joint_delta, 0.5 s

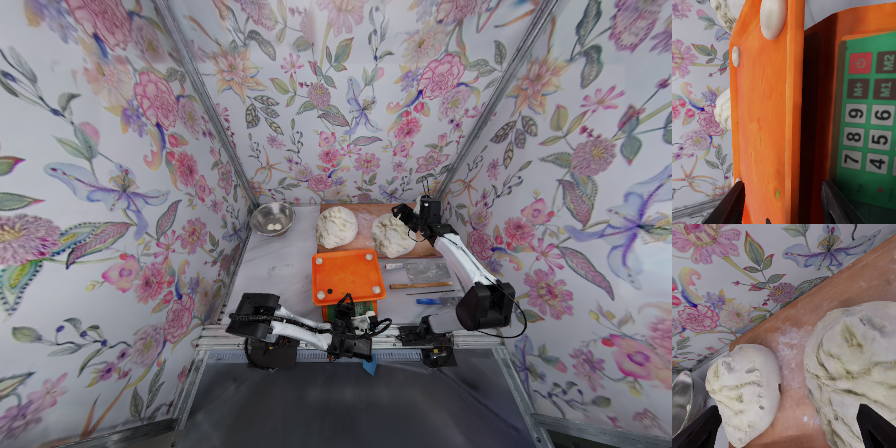R joints 5 85 73 -22 -9 39, 440 -236 257, 80 23 -55, -18 -78 -60, 92. L joints -100 90 50 -39 -64 3, 102 9 124, 88 -23 -42, -44 -5 -90, 49. Camera -127 59 893, 63 0 -78, 0 -100 0

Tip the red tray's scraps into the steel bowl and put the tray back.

R500500500500500500501 L514487476562505555501
